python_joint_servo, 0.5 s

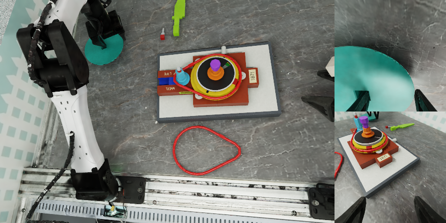R joints -12 68 25 -14 -56 -50, 259 -216 111, 47 75 -47, 84 -54 -1, 71. L joints 5 141 124 -73 0 -16, 472 356 33, -2 1 -100, 39 -92 -2, 60. Camera -1 3 712, 31 21 -93, 7 -98 -20
right.servo_j([-0.201, 1.189, 0.440, -0.239, -0.975, -0.881])
right.gripper.move(0.071)
left.servo_j([0.096, 2.466, 2.159, -1.275, 0.008, -0.287])
left.gripper.move(0.060)

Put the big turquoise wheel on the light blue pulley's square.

right.gripper.move(0.072)
left.servo_j([0.089, 2.410, 2.150, -1.298, 0.010, -0.283])
left.gripper.move(0.054)
